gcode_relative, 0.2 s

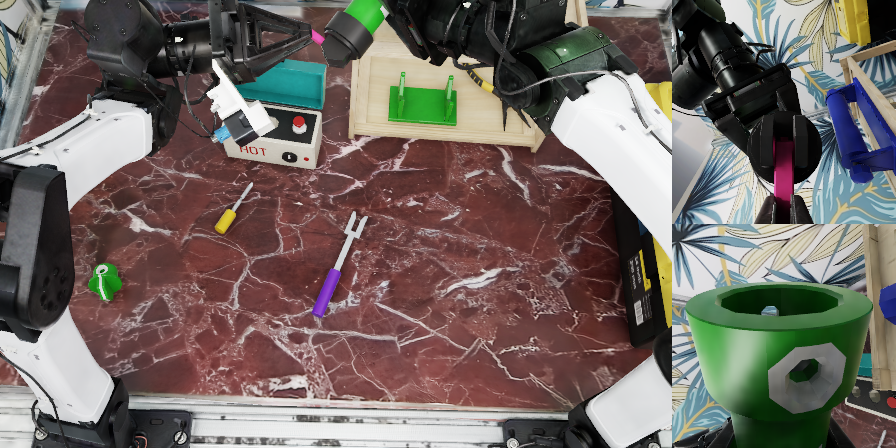R 444 -23 336, 65 67 -35, 0 -46 -89, 40. L 402 65 316, 9 -99 10, 34 -7 -94, 10. Camera -49 19 822, 41 0 -91, 2 -100 1

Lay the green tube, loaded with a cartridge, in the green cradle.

T1 G91 G1 X-0.2 Y-1.6 Z1.3 A0.7 B-0.4 C-1.6 S0.0
T2 G91 G1 X-2.4 Y-1.0 Z-0.7 A-0.2 B0.0 C0.7 S0.0
